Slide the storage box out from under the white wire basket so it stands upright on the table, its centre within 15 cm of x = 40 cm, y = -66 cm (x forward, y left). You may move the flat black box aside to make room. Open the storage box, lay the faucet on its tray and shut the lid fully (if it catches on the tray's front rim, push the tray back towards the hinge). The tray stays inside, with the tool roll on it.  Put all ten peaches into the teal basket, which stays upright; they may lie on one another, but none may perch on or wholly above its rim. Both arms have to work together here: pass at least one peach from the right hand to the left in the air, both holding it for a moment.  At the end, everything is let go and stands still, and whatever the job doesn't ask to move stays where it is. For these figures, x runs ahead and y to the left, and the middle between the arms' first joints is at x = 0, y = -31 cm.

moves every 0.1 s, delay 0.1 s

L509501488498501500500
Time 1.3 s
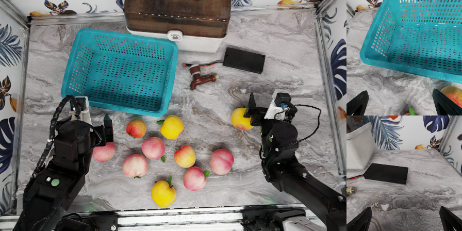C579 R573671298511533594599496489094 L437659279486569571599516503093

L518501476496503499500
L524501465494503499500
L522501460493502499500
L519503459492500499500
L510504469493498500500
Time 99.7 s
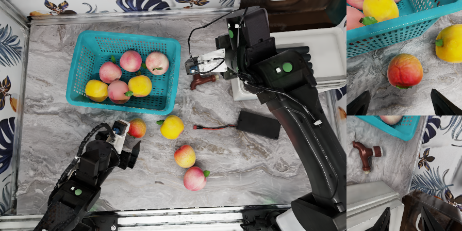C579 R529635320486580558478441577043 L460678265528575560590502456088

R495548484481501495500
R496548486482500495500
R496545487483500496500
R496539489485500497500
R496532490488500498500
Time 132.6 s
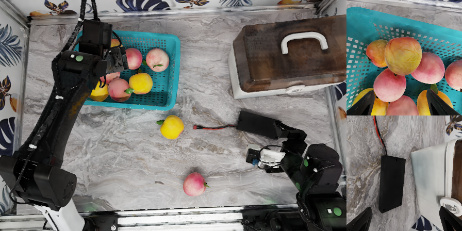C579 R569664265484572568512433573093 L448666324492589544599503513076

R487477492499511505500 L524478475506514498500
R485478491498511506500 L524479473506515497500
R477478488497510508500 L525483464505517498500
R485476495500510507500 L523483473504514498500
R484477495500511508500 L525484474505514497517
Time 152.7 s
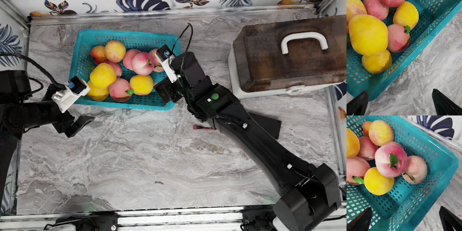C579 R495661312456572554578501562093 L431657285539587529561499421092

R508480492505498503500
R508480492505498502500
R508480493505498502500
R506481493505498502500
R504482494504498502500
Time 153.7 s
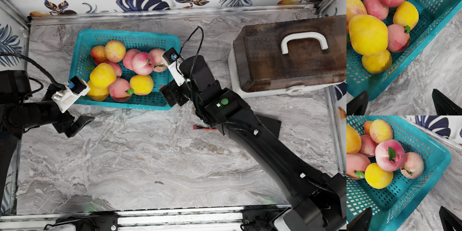C579 R499658309455571554578502563093 L431657285539587529561499421092

R500489500503499501500
R500497500
R500503499
R500505499
R500504499
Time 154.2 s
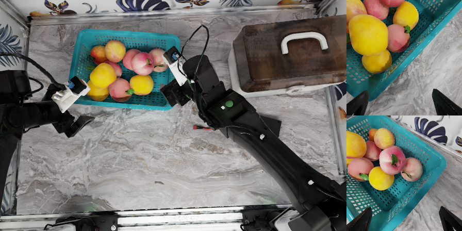C579 R499654309453568556577501564093 L431657285539587529561499421092

R500503500
R500503500
R500502500
hold
hold
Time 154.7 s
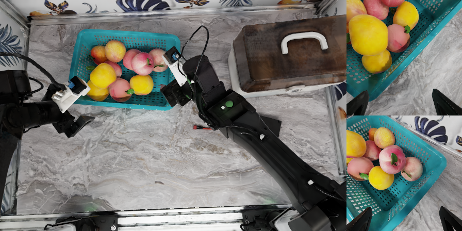C579 R499654309453568556577501564093 L431657285539587529561499421092

hold
hold
hold
hold
hold
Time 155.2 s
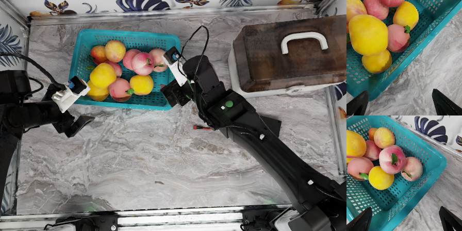C579 R499654309453568556577501564093 L431657285539587529561499421092

hold
hold
hold
hold
hold
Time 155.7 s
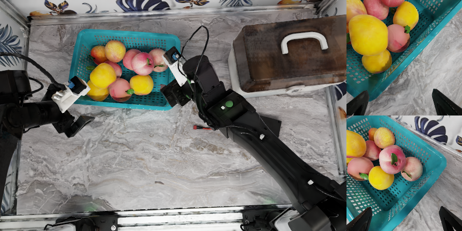C579 R499654309453568556577501564093 L431657285539587529561499421092

done
